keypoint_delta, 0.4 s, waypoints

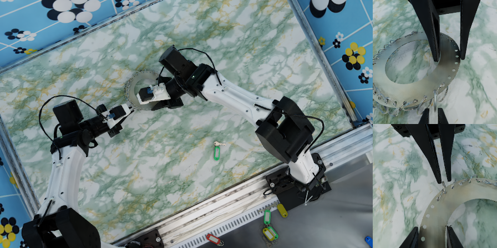R -109 760 99, -71 59 -38, -40 10 91, 27. L -190 766 78, 71 53 46, 47 12 -87, 8. Camera 815, 0 100 4, 100 0 0

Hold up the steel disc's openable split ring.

R500500500489503525511498475 L504508501502500497497500505
